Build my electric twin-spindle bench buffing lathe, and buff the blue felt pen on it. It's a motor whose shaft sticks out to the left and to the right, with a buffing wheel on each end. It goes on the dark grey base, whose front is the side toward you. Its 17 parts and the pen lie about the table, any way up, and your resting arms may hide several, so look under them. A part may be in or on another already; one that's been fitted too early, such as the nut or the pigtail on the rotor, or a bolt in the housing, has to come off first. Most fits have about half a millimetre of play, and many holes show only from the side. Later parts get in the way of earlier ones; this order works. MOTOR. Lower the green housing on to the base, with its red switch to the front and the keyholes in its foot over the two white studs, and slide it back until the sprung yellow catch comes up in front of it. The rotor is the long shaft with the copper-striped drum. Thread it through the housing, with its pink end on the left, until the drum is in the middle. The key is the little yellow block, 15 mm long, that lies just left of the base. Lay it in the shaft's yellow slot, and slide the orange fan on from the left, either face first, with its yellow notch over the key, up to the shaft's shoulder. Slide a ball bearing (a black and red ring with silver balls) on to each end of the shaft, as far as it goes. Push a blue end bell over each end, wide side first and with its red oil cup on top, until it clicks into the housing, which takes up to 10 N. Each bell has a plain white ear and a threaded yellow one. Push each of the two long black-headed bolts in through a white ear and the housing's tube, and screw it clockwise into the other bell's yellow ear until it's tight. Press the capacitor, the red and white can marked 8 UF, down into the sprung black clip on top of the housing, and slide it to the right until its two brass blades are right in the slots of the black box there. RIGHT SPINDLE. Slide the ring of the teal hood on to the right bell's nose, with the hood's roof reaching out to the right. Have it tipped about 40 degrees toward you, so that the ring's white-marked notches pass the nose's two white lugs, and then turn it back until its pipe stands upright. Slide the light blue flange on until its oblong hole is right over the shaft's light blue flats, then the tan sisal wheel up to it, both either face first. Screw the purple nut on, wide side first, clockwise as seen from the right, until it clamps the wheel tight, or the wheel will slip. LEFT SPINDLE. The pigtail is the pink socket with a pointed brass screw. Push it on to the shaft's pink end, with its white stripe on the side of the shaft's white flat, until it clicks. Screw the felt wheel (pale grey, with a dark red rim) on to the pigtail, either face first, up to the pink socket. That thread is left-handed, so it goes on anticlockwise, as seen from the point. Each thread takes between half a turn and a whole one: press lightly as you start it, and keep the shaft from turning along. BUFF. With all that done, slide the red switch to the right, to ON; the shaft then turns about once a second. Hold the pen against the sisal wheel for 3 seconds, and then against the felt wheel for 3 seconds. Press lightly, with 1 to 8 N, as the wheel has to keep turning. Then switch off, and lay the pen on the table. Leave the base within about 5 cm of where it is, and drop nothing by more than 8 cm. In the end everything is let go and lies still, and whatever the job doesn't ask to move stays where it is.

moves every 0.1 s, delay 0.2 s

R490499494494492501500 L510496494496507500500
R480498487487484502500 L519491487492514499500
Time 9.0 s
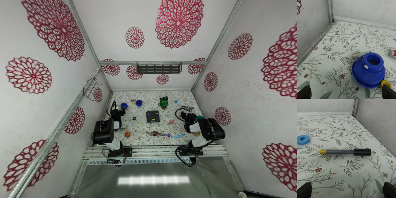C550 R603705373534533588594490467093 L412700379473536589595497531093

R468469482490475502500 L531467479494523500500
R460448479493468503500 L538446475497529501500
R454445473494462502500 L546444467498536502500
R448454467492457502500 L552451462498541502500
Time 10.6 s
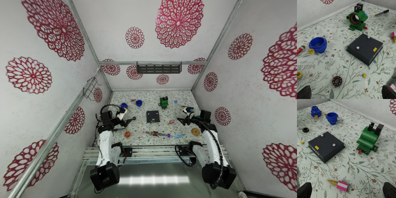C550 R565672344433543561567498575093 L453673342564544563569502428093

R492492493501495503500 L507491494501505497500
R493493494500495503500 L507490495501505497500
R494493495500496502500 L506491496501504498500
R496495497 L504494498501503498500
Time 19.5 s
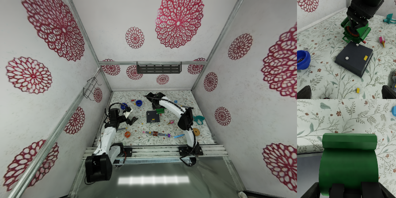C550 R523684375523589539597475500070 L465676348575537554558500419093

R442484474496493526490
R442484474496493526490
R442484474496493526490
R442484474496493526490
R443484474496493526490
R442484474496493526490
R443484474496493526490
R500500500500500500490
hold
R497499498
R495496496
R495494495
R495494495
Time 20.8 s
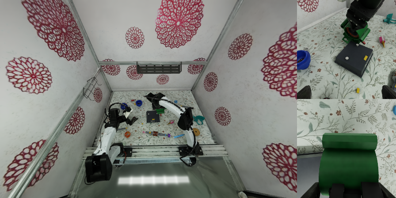C550 R524686375523590538597475499070 L465676347575537554558500419093

R503492498
R510491501499498502490
R516492501496496504490
R521493499493495506490
R530492497488494509490
R539490495484494511490
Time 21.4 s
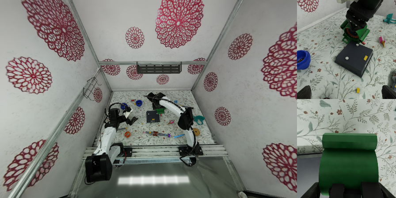C550 R525688376519592535598479502070 L465676347575537554558500419093

R548492494481494511490
R554494492479495510490
R552496489479496508490
R547497486478496507490
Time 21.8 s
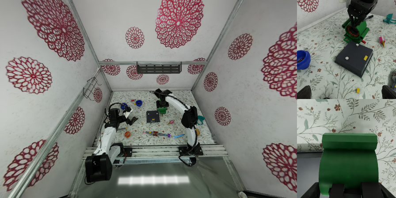C550 R536690381505598521600494505070 L465676347575537554558500419093

R530499494482497505490
R515503505486498503490
R506505505491498501490
R504503498494498500490
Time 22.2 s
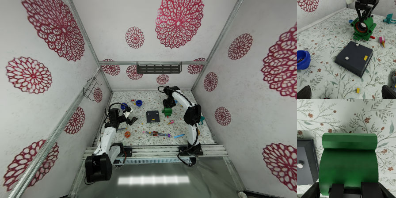C550 R548691380500600501600500505070 L465676347575537554558500419093

R506496493496499500490
R508491494
R508491496
R508491497
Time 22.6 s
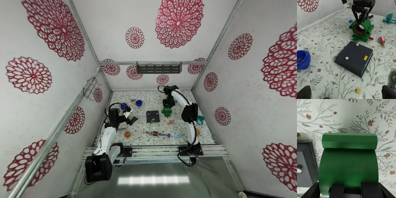C550 R547694380499600495600502507070 L465676347575537554558500419093

R506491498
R505492498
R504494499
R503495500
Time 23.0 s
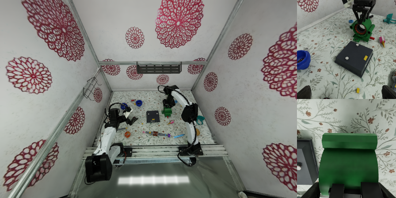C550 R547693380499600495600501508070 L465676347575537554558500419093

R503495501
R502495500
R501495500
R500495500
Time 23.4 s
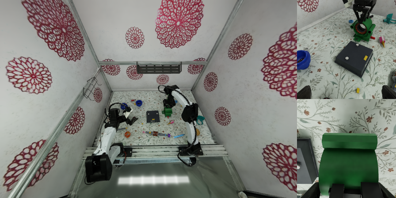C550 R548693380499600494600501507070 L465676347575537554558500419093

R500496500
R500497500
hold
hold
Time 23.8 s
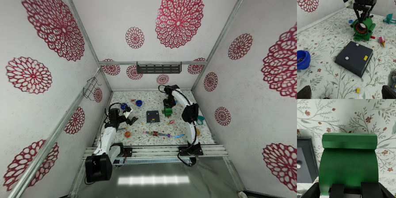C550 R548692380499600495600502507070 L465676347575537554558500419093

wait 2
R499504501500500502490
R498508502499499504490
R500511501499500505490
R501513501499500505490
R500513502499500505490
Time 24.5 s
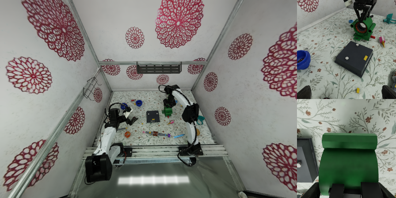C550 R548692380498600495600503508070 L465676347575537554558500419093

R498512503500500504490
R496511503500500504490
R496512501
R497509500
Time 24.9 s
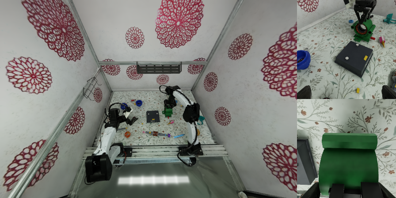C550 R550695380496600494600505507070 L465676347575537554558500419093

R497506500
R497505500
R497505500
R497505500
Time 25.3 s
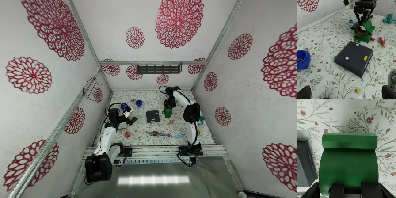C550 R549696380495600494600505507070 L465676347575537554558500419093

R497505499
R498505500
R498505500
R498504500
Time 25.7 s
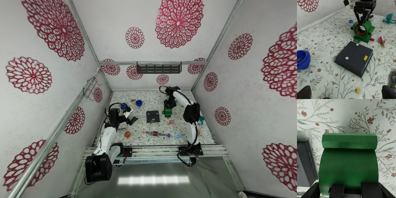C550 R549697380494600494600507507070 L465676347575537554558500419093

R499504500
R499504500
R499504500
R499504500
R499504500
R499504500
R499504499
R499504500
R499503500
R499503500
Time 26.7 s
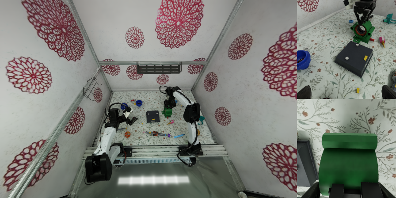C550 R549697380493600494600507507070 L465676347575537554558500419093

R500503500
R500503500
R500503500499500499517
R500503500499500499517
R500503500499500499515
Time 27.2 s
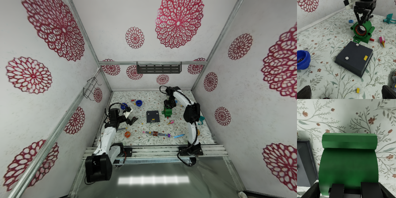C550 R549697380493600494600508506070 L465676347575537554558500419093

R502503500
R502503501
R503503501
R502502503501500498500
R502500505
